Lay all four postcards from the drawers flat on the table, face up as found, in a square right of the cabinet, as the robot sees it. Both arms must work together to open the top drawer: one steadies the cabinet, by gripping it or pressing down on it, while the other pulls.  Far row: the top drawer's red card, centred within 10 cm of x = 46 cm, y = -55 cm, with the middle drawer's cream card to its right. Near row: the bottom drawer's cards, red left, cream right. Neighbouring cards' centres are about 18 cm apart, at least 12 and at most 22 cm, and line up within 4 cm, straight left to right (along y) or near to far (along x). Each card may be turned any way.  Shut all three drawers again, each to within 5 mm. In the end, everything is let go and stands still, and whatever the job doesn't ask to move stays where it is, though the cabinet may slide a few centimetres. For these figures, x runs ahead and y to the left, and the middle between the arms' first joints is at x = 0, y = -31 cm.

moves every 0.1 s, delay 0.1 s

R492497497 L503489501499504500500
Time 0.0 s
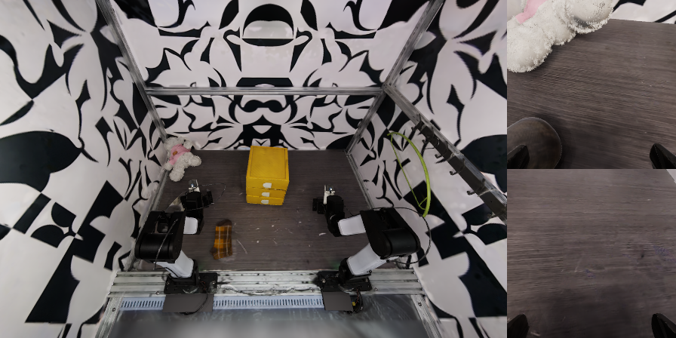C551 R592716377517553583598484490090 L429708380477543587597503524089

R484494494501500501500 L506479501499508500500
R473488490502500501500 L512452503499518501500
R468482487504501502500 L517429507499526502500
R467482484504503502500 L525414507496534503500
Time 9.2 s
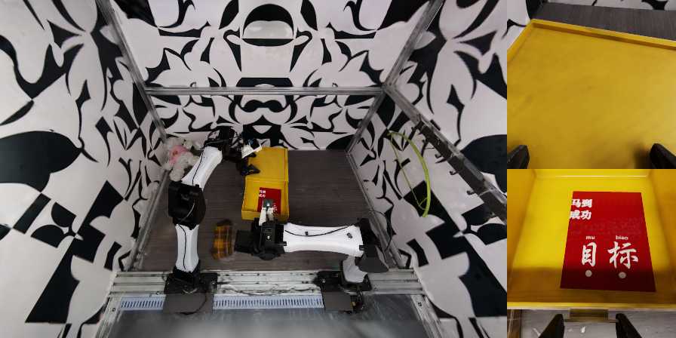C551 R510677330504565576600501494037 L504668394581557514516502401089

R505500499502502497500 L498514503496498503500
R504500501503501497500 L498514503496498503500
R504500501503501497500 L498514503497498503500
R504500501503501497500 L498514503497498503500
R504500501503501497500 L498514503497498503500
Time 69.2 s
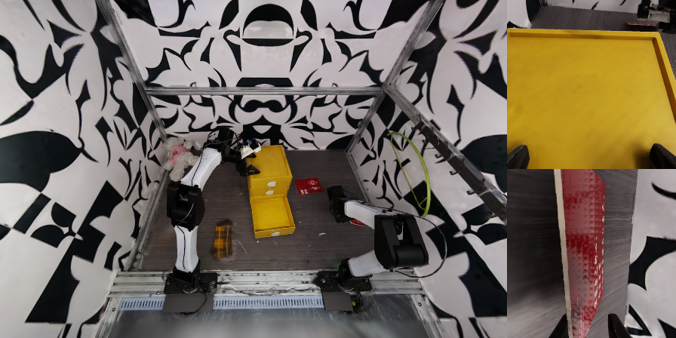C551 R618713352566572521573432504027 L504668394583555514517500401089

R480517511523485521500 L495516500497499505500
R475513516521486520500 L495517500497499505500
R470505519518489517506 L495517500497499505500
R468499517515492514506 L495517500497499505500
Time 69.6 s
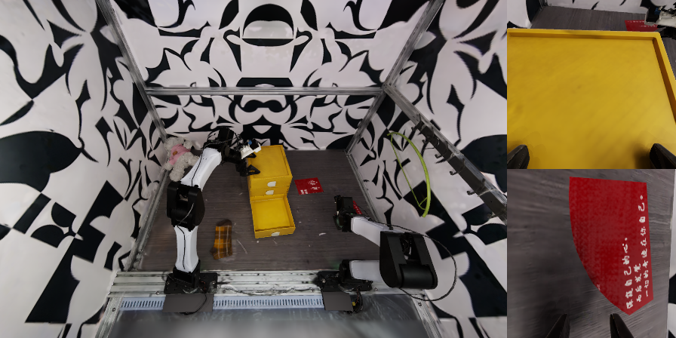C551 R614720350548579538585447503030 L504668394583555514517500401089

R476496513511495510500 L495516500497499505500
R484497508508498507500 L495517500497499505500
R491498504506500504500 L495516500498499505500
R494498503506500503500 L495517500497499505500
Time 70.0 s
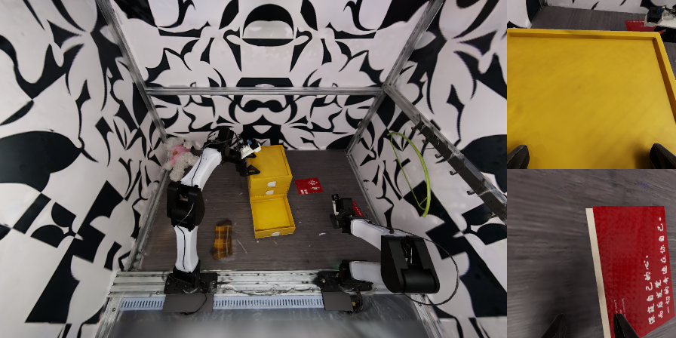C551 R609720353539580545589454504035 L504668394583555514517500401089

R494498503505500502500 L495517500497499505500
R495498503505500502500 L495517500497499505500
R496498503504500502500 L495516500497499505500
R498498503503500501500 L495517500497499505500
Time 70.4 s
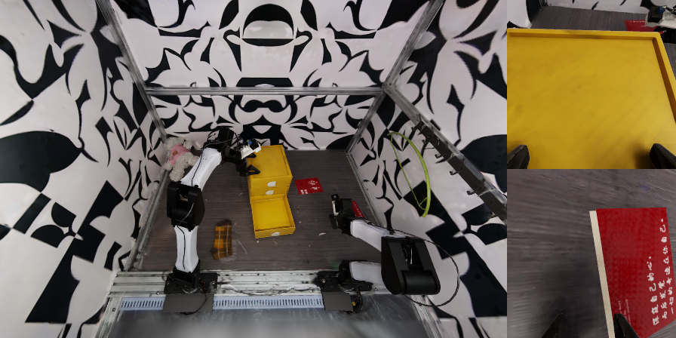C551 R608720353538580547589455503035 L504668394583555514517500401089

R499499502 L495517500497499505500
L495517500497499505500
L495517500497499505500
L495517500497499505500
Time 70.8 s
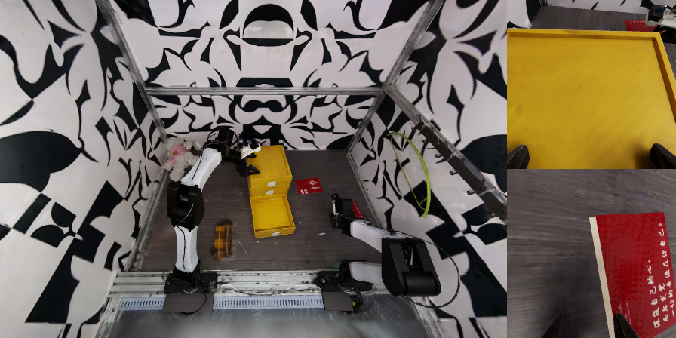C551 R608719354537579549590456501035 L504668394583555514517500401089

L495517500497499505500
R503495502496501506494 L495516500497499505500
R506489505493502512494 L495516500497499505500
R515484511488503521491 L495516500497499505500
R523484515484503527494 L495516500497499505500
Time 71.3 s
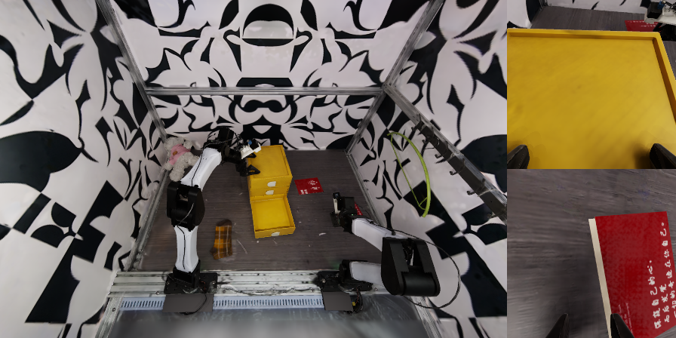C551 R609717355533582547593462500028 L504668394583555514517500401089

R526499511480500530500 L495517500497499505500
R522512504478496531500 L495517500497499505500
R510520497482494525500 L495517500497499505500
R501521494487493520500 L495517500497499505500
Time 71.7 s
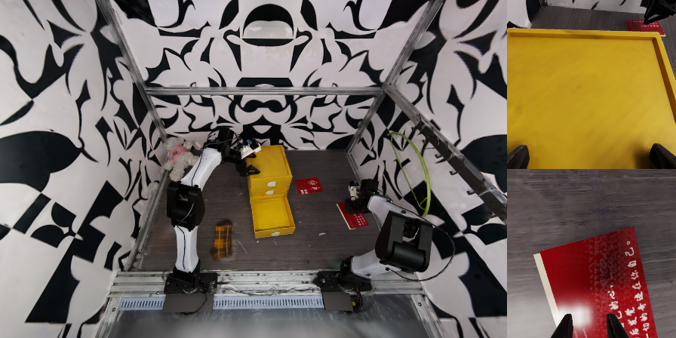C551 R622714363515593533599486495024 L504668394583555514517500401089

R493518492492494513500 L495516500497499505500
R493517494495495508500 L495517500497499505500
R496513496497496505500 L495517500497499505500
R499513495498497503500 L495517500497499505500
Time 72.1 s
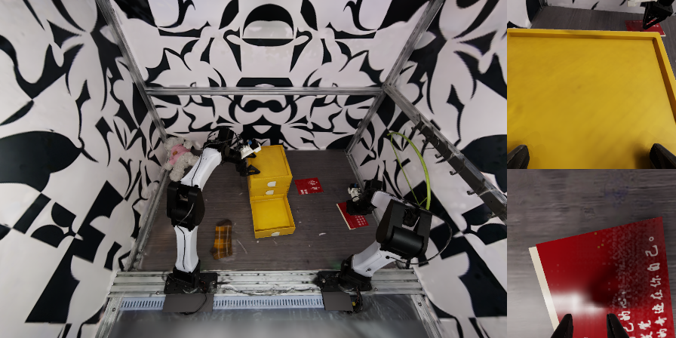C551 R622720362502596526600498500024 L504668394583555514517500401089

R500514493498498503500 L495516500497499505500
R500515492497499502500 L495516500497499505500
R500512493497499502500 L495517499497499505500
R500509495498499502500 L495517500497499505500
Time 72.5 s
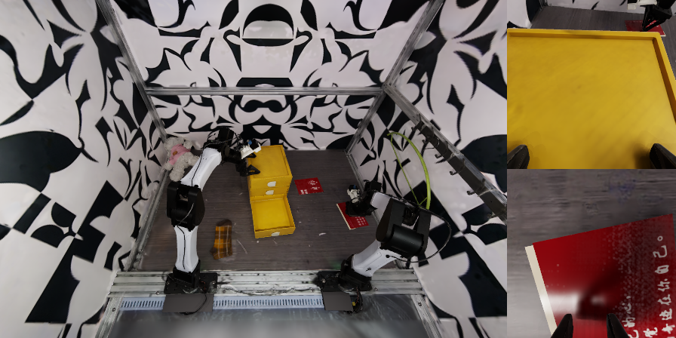C551 R621722361502596526600498500024 L504668394583555514517500401089

R500507495498499502500 L495517500497499505500
R500506495497498502500 L495517500497499505500
R499506494497499502500 L495516500497499505500
R499506494497499502500 L495517500497499505500
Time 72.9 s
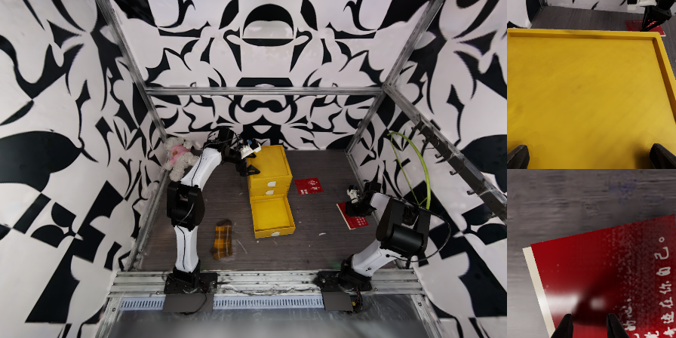C551 R622723361502596527600498500024 L504668394583555514517500401089

R499505495497499502500 L495517500497499505500
R499504495498499502500 L495517500497499505500
R499504495 L495516500497499505500
R499504495 L495517500497499505500
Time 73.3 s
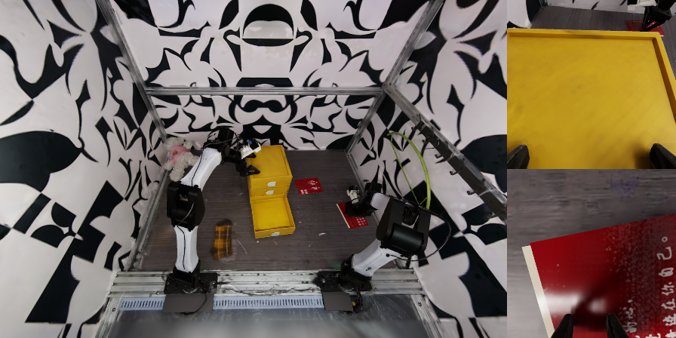C551 R622723361500596527600499501024 L504668394583555514517500401089

R499504496 L495516500497499505500
R500503496 L495517500497499505500
R500503497 L495516500497499505500
R500503497 L495517500497499505500
R500503497 L495517500497499505500
R500503497 L495517500497499505500
R500503497 L495517500497499505500
R500503497 L495517500497499505500
R500503497 L495517500497499505500
R500503497 L495516500497499505500
R500503497 L495516499497499505500
R496503497 L495516500497499505500
R491504497498500501500 L495517500497499505500
R484504497 L495516500497499505500
R478504496 L495517500497499505500
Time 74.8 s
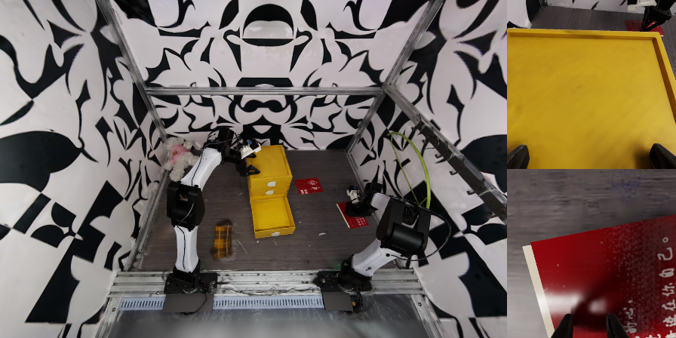C551 R622723361500596527600500502024 L504668394583555514517500401089

R471504496 L495517500497499505500
R465504495499501503500 L495516500497499505500
R464505494498501504500 L495517500497499505500
R464505492498501505500 L495516500497499505500
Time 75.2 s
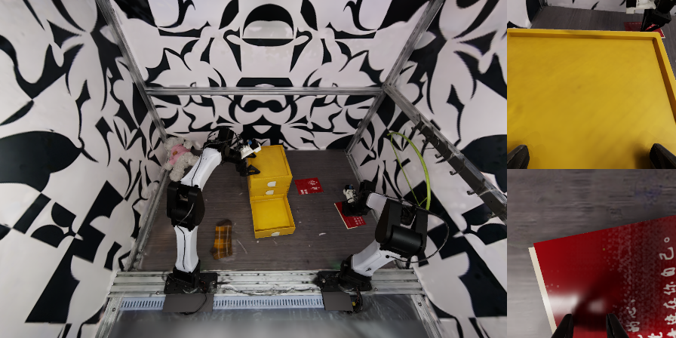C551 R617723362502596527600497502024 L504668394583555514517500401089

R464505491497501505500 L495516500497499505500
R463505490497501505500 L495517500497499505500
R463505490497501505500 L495517500497499505500
R464505489497502505500 L495517500497499505500
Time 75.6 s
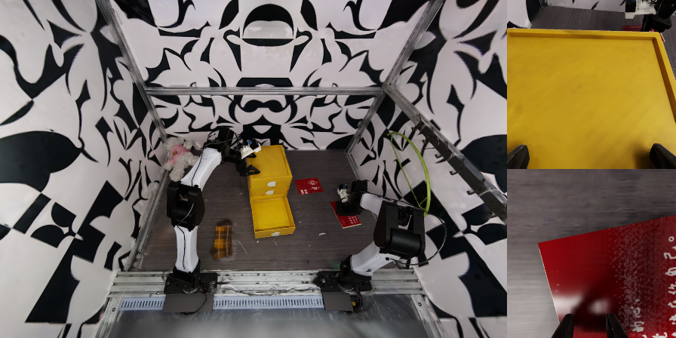C551 R610723363502596528600497502023 L504668394583555514517500401089

R472505489497502505500 L495517500497499505500
R479505488497502505500 L495517500497499505500
R485505488496502505500 L495517500497499505500
R486504488496501505500 L495516500497499505500
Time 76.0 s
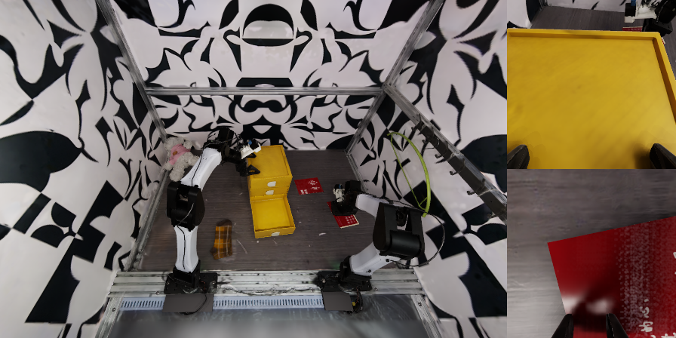C551 R605723363502596528600497501023 L504668394583555514517500401089

R486504488496500504500 L495516500497499505500
R486504488496500504500 L495517500497499505500
R488504489497500504500 L495517500497499505500
R489504489496500504500 L495516500497499505500
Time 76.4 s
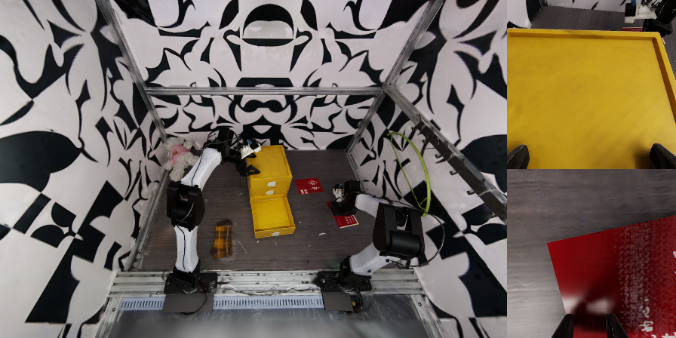C551 R604723363502596528600498500023 L504668394583555514517500401089

R489504489496499504500 L495517500497499505500
R489504489496499504500 L495516500497499505500
R490504489496499504500 L495517500497499505500
R490504489497499504500 L495517500497499505500
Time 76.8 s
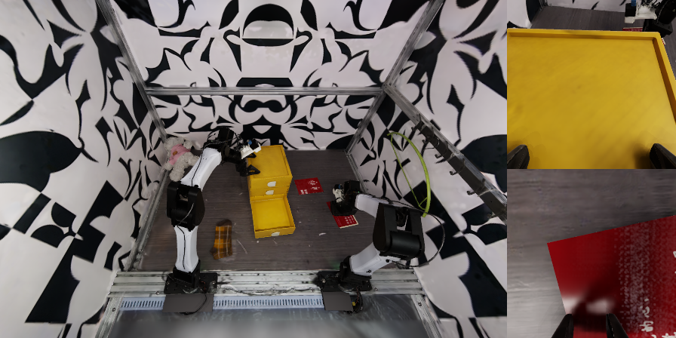C551 R604723363502596528600498500023 L504668394583555514517500401089

R490504489496499504500 L495516500497499505500
R491504489496499504500 L495516500497499505500
R491504490496499503500 L495517500497499505500
R491504490496499503500 L495517500497499505500
R492504490496499503500 L495517500497499505500
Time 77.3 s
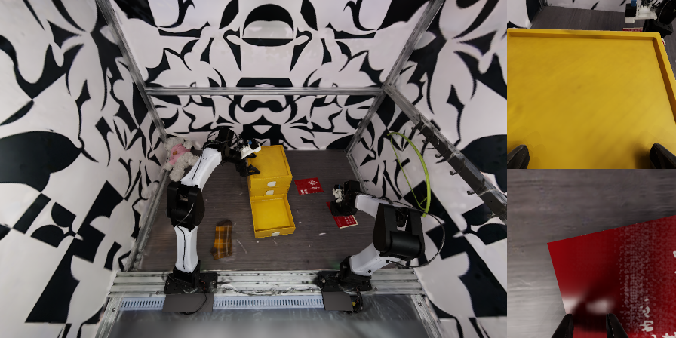C551 R604723363502596528600498500023 L504668394583555514517500401089

R493504490497499503500 L495517500497499505500
R493504490497499503500 L495516500497499505500
R493504490496499503500 L495516500497499505500
R494504491496499503500 L495517500497499505500
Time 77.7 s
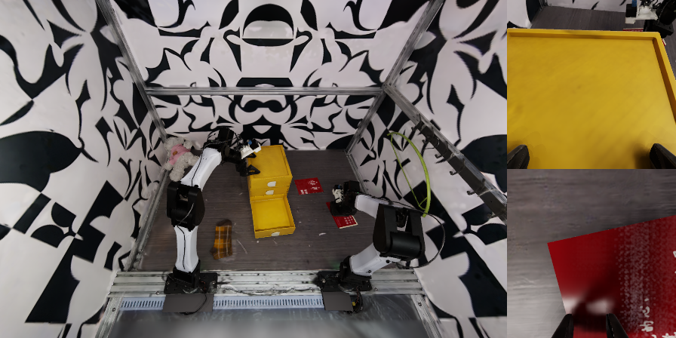C551 R603723362501596528600499500023 L504668394583555514517500401089

R494504491496499502500 L495517500497499505500
R494504491496499502500 L495517500497499505500
R494504491496499502500 L495517500497499505500
R495504492496499502500 L495517500497499505500
R495504492497500502500 L495517500497499505500
R495504492497500502500 L495516500497499505500
R495504492497500502500 L495516500497499505500
R495504492497499502500 L495517500497499505500
R495504492497499502500 L495517500497499505500
R495504492497499502500 L495516500497499505500
R488504491497499502500 L495517500497499505500
R481504490497499502500 L495516500497499505500
R473504490496499502500 L495517500497499505500
R470504491497500502500 L495517500497499505500
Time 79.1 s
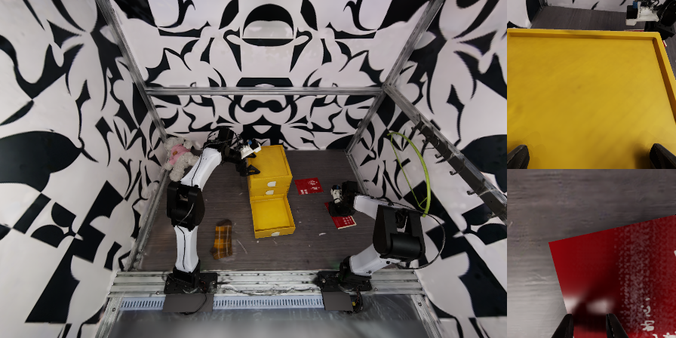C551 R601723362500596528600499501023 L504668394583555514517500401089

R468504492497501502500 L495517500497499505500
R468504492497502502500 L495517500497499505500
R467504493498503502500 L495517500497499505500
R467504493498503502500 L495516500497499505500
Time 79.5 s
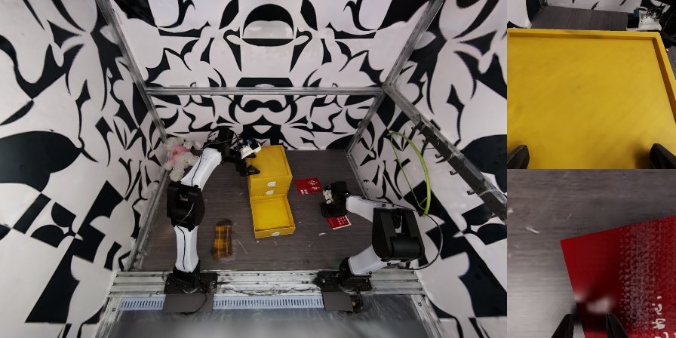C551 R590723361500596527600499504023 L504668394583555514517500401089

R466504494498503503500 L495516500497499505500
R466504495498503503500 L495516500497499505500
R471501500500504502500 L495517500497499505500
R471500503501504501500 L495517500497499505500
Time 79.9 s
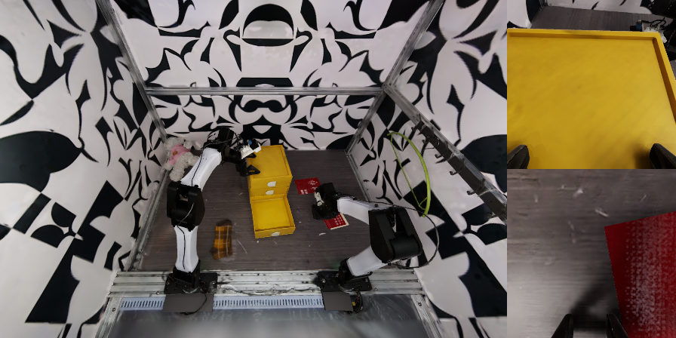C551 R579724357499597524600500504023 L504668394583555514517500401089

R472499505502504501500 L495517500497499505500
R474498507502504501500 L495517500497499505500
R500500500500500500500 L495517500497499505500
R500500500 L495517500497499505500
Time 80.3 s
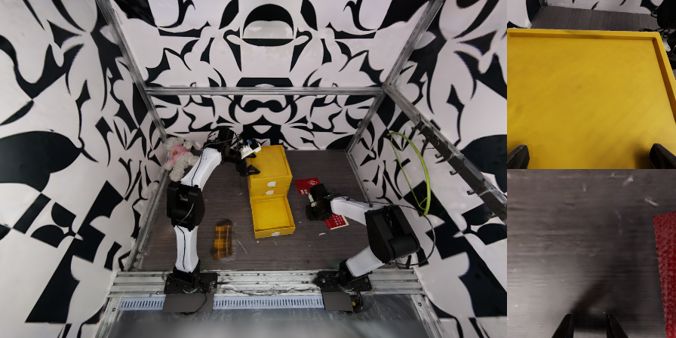C551 R572724356499597523600500504023 L504668394583555514517500401089

R504500501 L495517500497499505500
R502500501 L495517500497499505500
R503500501 L495516500497499505500
R507490501 L495516500497499505500
R511481502 L495517500497499505500
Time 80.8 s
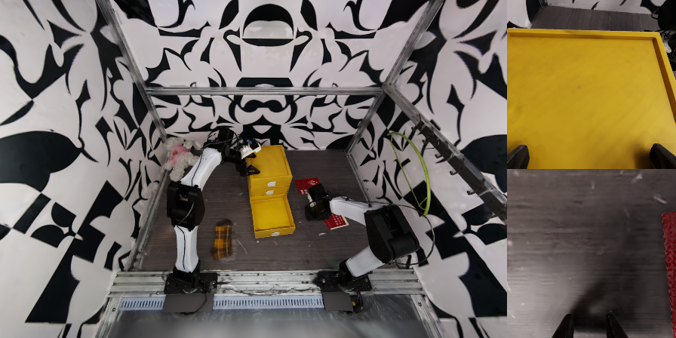C551 R572724356499597523600500504023 L504668394583555514517500401089

R520478504503510498500 L495517500497499505500
R528475514509520495500 L495517500497499505500
R536476525516534492508 L495516500497499505500
R545478533521544489508 L495517500497499505500
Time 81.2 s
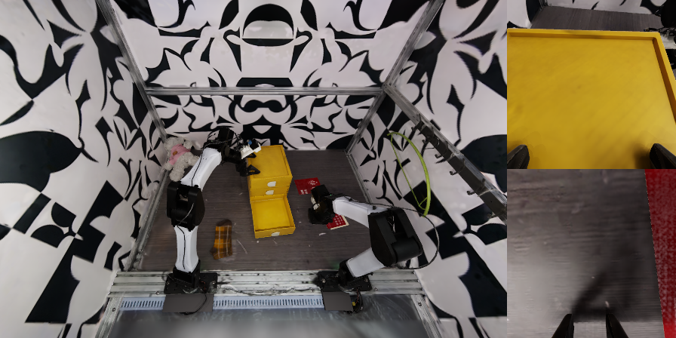C551 R576723349501599514600499496025 L504668394583555514517500401089

R551481535524551487509 L495517500497499505500
R555481536525555485505 L495517500497499505500
R556480538527556484507 L495517500497499505500
R557481538527557483500 L495517500497499505500
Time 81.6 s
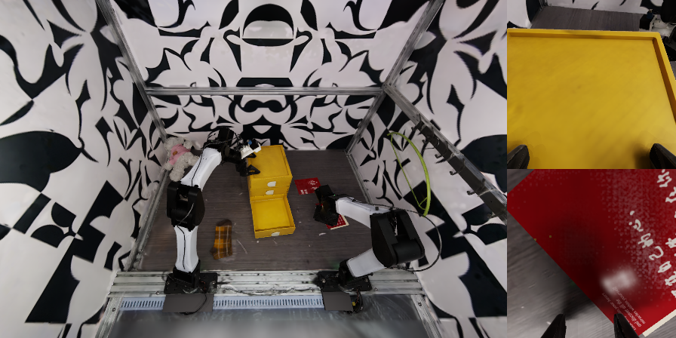C551 R588723351520597516588489454036 L504668394583555514517500401089

R557479539527556483506 L495517500497499505500
R500500500500500500500 L495516500497499505500
R500500500500500500500 L495516500497499505500
R494500496498491502500 L495516500497499505500
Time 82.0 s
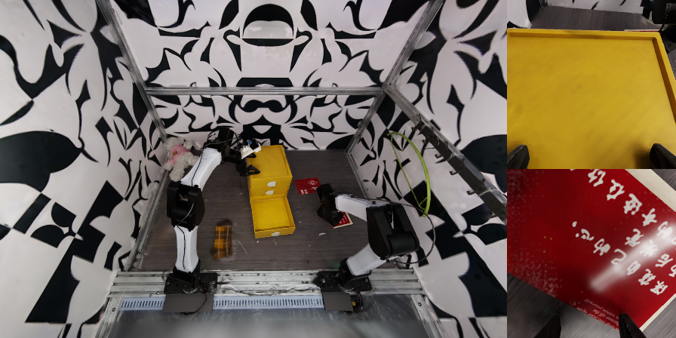C551 R594723352531594513571486431042 L504668394583555514517500401089

R498500499499496501500 L495517500497499505500
R499500501500497500500 L495517500497499505500
R499500501500497501500 L495516500497499505500
R499495501500497500500 L495517500497499505500
R499489502500497500500 L495516500497499505500
R499484503500497500500 L495517500497499505500
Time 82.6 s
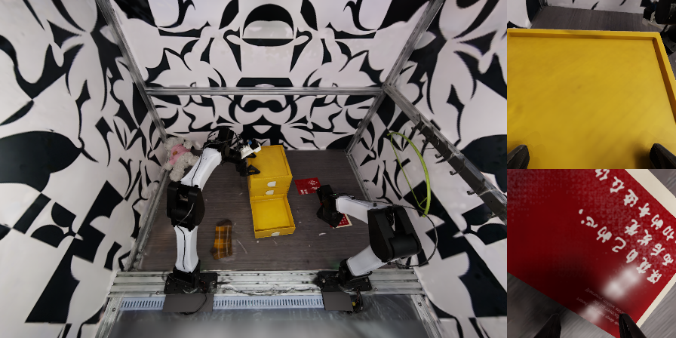C551 R593723351530595513573486433042 L504668394583555514517500401089

R500479506 L495517500497499505500
R502474512503498499500 L495517500497499505500
R502469519507499499500 L495516500497499505500
R503466526510499499500 L495517500497499505500
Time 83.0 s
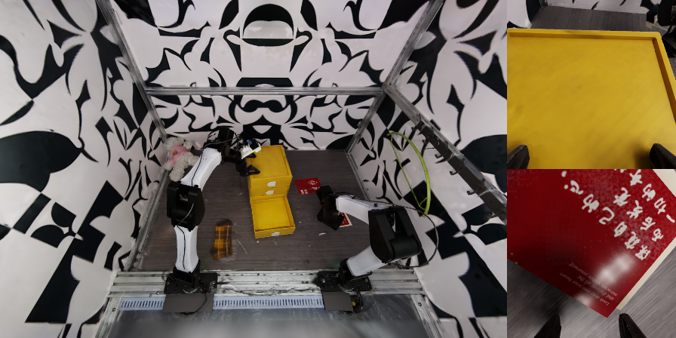C551 R592722345527596504575481436042 L504668394583555514517500401089

R503464528512499498500 L495517500497499505500
R504470527512499498500 L495516500497499505500
R505475526512499497500 L495517500497499505500
R505480526512500497500 L495516500497499505500
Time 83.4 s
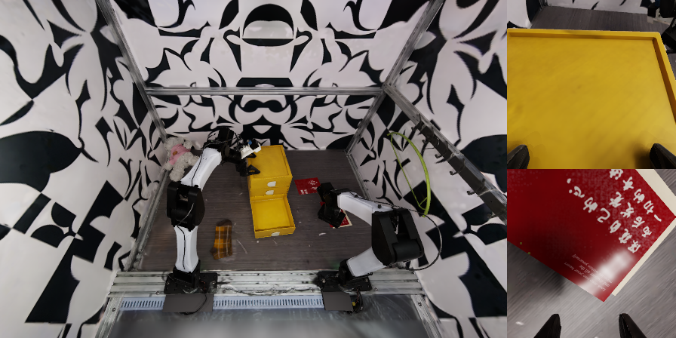C551 R592718346526596503575481437042 L504668394583555514517500401089

R505480527513500498500 L495516500497499505500
R505481529514500498500 L495517500497499505500
R504481529514500498500 L495517500497499505500
R504483527513500497500 L495517500497499505500
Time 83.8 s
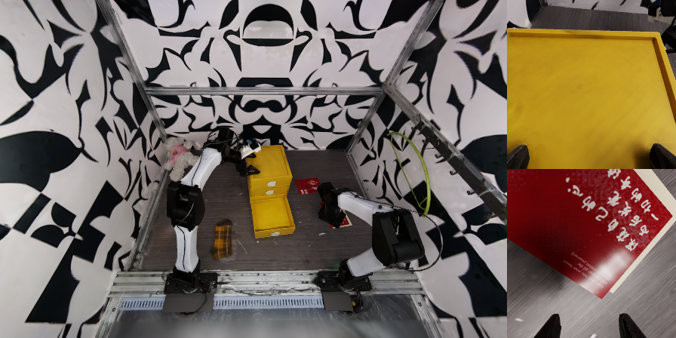C551 R592717346526596504576482437042 L504668394583555514517500401089

R504488520509500497500 L495517500497499505500
R505494511505500497500 L495517500497499505500
R503498504 L495517500497499505500
R502500501 L495516500497499505500
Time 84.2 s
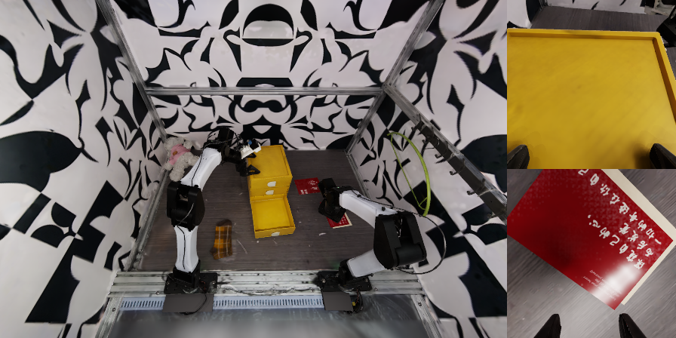C551 R592713352528595513576487436042 L504668394583555514517500401089

L495517500497499505500
L495517500497499505500
L495517500497499505500
L495517500497499505500
L495517500497499505500
L495517500497499505500
L495517500497499505500
R508502502502506499500 L495516500497499505500
R516503505504512497500 L495516500497499505500
R532505511509524493500 L495517500497499505500
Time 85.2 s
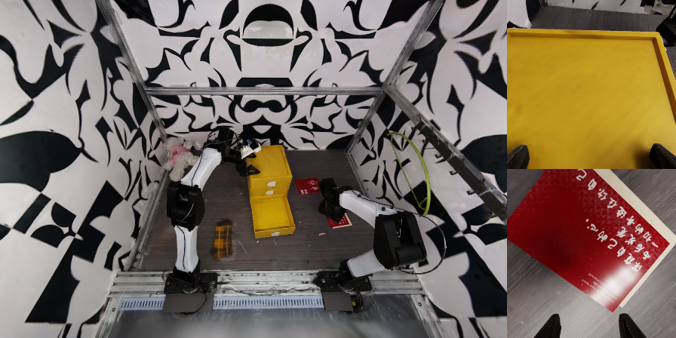C551 R593713353529595514574486435042 L504668394583555514517500401089

R543507515513534490500 L495516500497499505500
R551510518515541488500 L495516500497499505500
R553511520516544487500 L495517500497499505500
R545509519515538489500 L495517500497499505500
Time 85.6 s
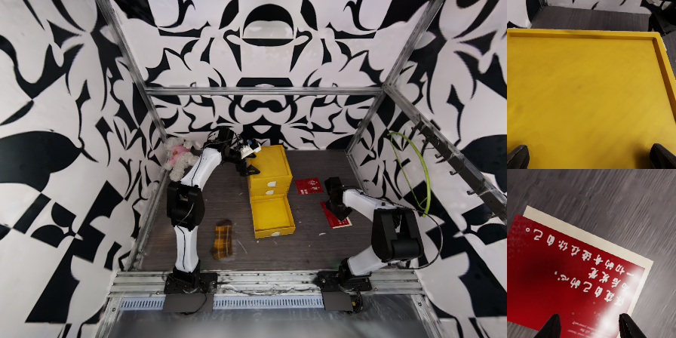C551 R606715356542590512550489414042 L504668394583555514517500401089

R536507519515532490500 L495517500497499505500
R525510514511521493500 L495517500497499505500
R517515509507513495500 L495517500497499505500
R511513505504507497500 L495516500497499505500
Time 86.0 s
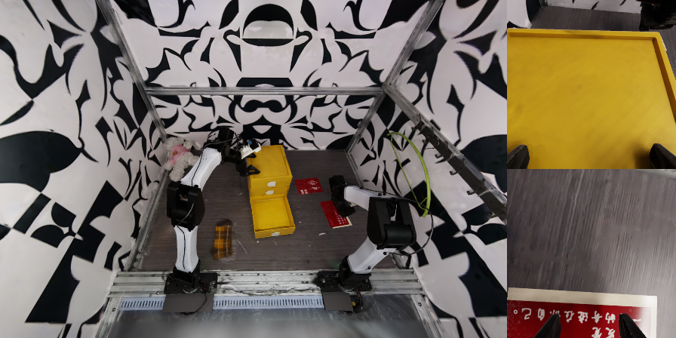C551 R616717361552585509523497403042 L504668394583555514517500401089

R506509502502504498500 L495516500497499505500
R504507499500503499500 L495517500497499505500
R503507496 L495516500497499505500
R503508495498502499500 L495516500497499505500
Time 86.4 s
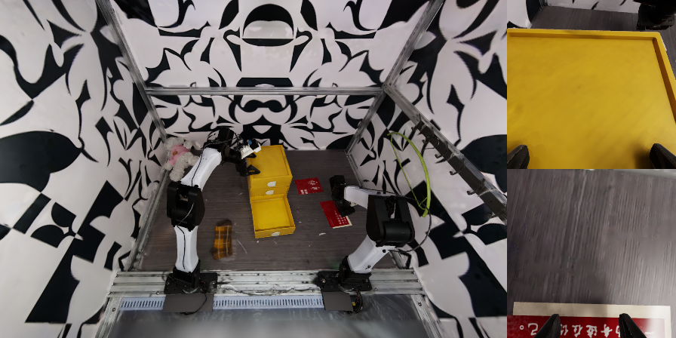C551 R617718363553584511520500402042 L504668394583555514517500401089

R503508495498502499500 L495516500497499505500
R502507495 L495517500497499505500
R502505496 L495517500497499505500
R501502498 L495516500497499505500
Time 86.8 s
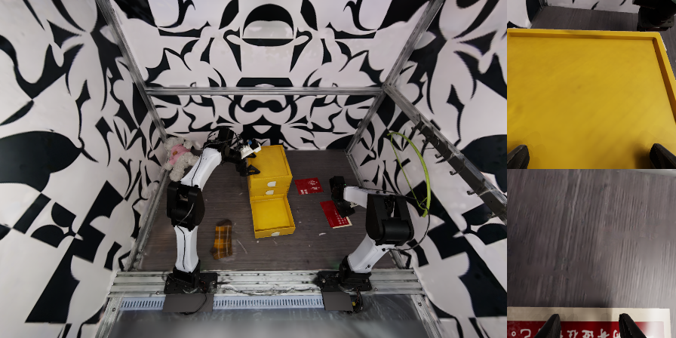C551 R618720362553584509518499402042 L504668394583555514517500401089

L495517500497499505500
L495517500497499505500
L495517500497499505500
L495517500497499505500
R500503500 L495517500497499505500
R501506500 L495517500497499505500
R501509500 L495517500497499505500
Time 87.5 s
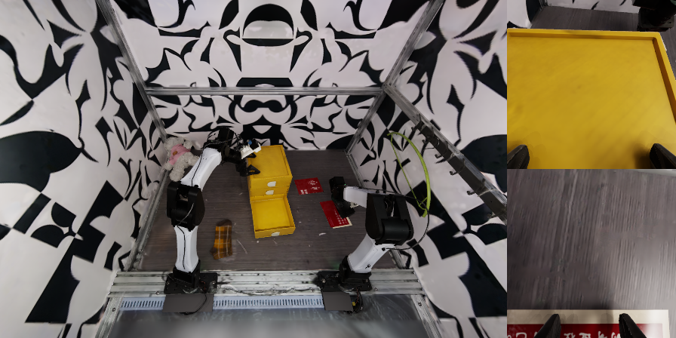C551 R618721362554584508518499402042 L504668394583555514517500401089

R501509501 L495517500497499505500
R500507502 L495517500497499505500
R499505503 L495517500497499505500
R498504502 L495517500497499505500
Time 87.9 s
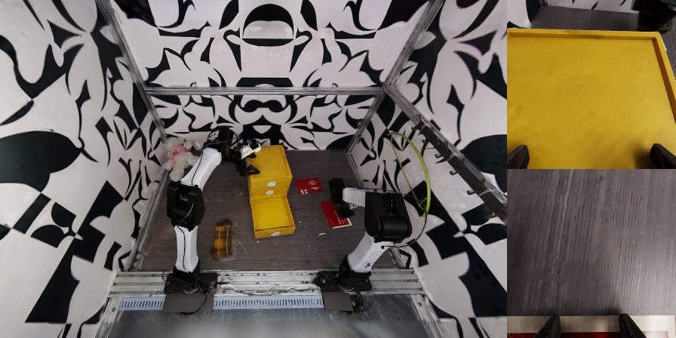C551 R619723361554584508517498402042 L504668394583555514517500401089

R498504501 L495516500497499505500
R497504500 L495517500497499505500
R497503500 L495517500497499505500
R497503500 L495517500497499505500
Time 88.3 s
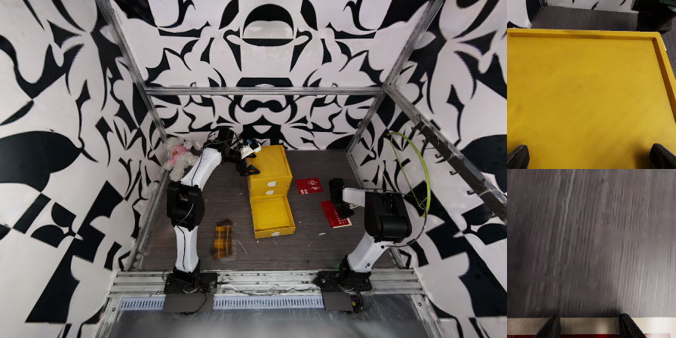C551 R619723362555583509517499402042 L504668394583555514517500401089

R497503500 L495516500497499505500
R497503500 L495517500497499505500
R497503500 L495516500497499505500
R497503499 L495517500497499505500
R498503499 L495516500497499505500
R498503499 L495516500497499505500
R498503499 L495517500497499505500
R498503499 L495517500497499505500
R499503499 L495516500497499505500
R499503499 L495517500497499505500
R498503499 L495517500497499505500
R498503499 L495517500497499505500
R495502499 L495517500497499505500
R492501499 L495517500497499505500
R488501499 L495516500497499505500
R485501499 L495517500497499505500
R481501500 L495517500497499505500
R479501499499499503500 L495517500497499505500
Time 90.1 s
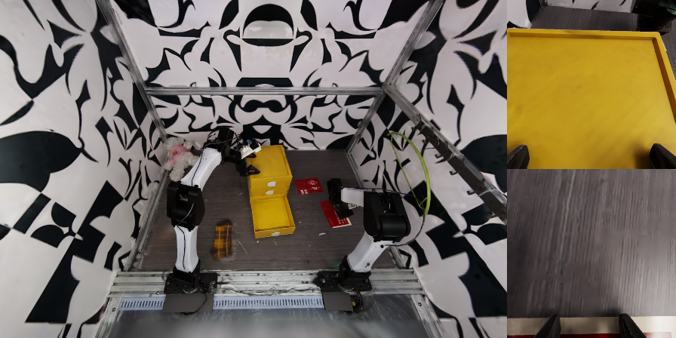C551 R618723362557582509516499401042 L504668394583555514517500401089

R479501498499499503500 L495517500497499505500
R478501498499500504500 L495517500497499505500
R478501498498500504500 L495517500497499505500
R478501498498500505500 L495516500497499505500
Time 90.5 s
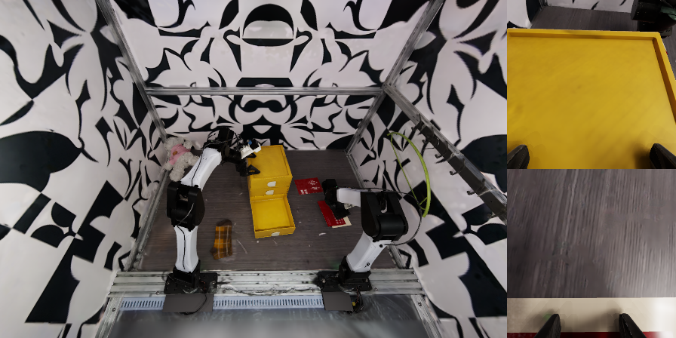C551 R614723362558581510517500401042 L504668394583555514517500401089

R482501498498500505500 L495516500497499505500
R486501497498500505500 L495517500497499505500
R489501498498500505500 L495516500497499505500
R490501498498499505500 L495517500497499505500
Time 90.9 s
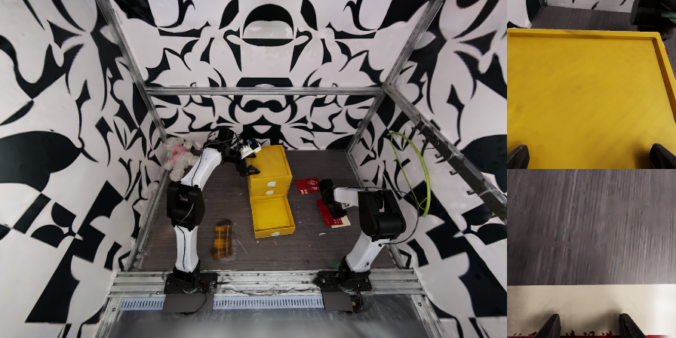C551 R611723362558581510516500401042 L504668394583555514517500401089

R490501498498499505500 L495517500497499505500
R490501498498499505500 L495516500497499505500
R490501498498499504500 L495517500497499505500
R492501498499499504500 L495517500497499505500
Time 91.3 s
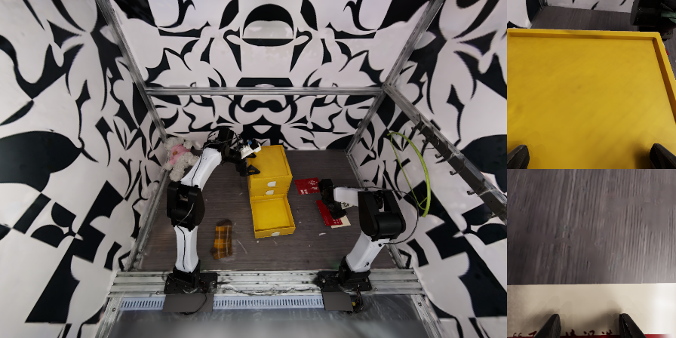C551 R611723362557581509516500401042 L504668394583555514517500401089

R495501499 L495517500497499505500
R497501499 L495516500497499505500
R497501499 L495517500497499505500
R497501499 L495517500497499505500
R498501499 L495516500497499505500
